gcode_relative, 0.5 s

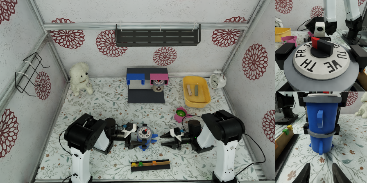R 238 -82 41, -1 99 -15, 100 1 -1, 41. L 240 32 90, -4 -99 -9, -100 4 2, 68. Camera -124 62 897, 64 -1 -77, -2 -100 0

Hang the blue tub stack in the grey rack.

T1 G91 G1 X0.0 Y0.0 Z0.0 A0.0 B0.0 C0.0 S41.7
T2 G91 G1 X52.3 Y19.1 Z45.9 A-0.5 B-1.4 C31.0 S27.2
